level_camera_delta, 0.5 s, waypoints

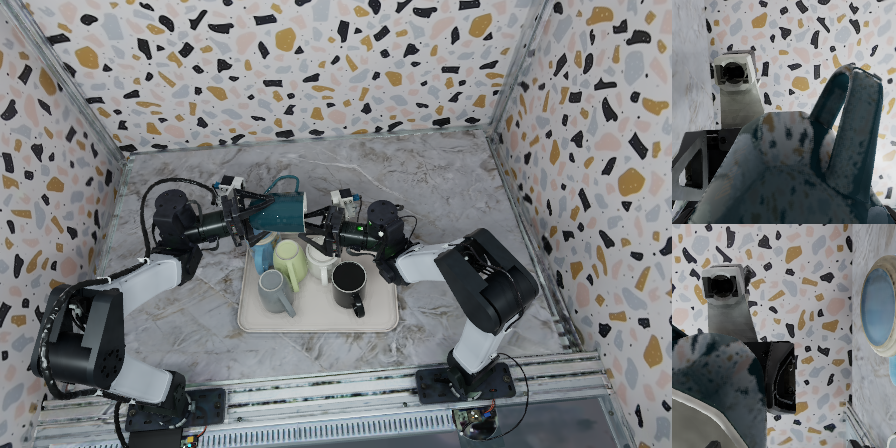R -90 744 473, -98 4 21, 3 100 -5, 56. L -151 695 480, 96 2 28, 1 -100 2, 77. Camera 943, -2 84 54, 100 2 0

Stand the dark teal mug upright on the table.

R494490511504503502499 L500500500500500500459
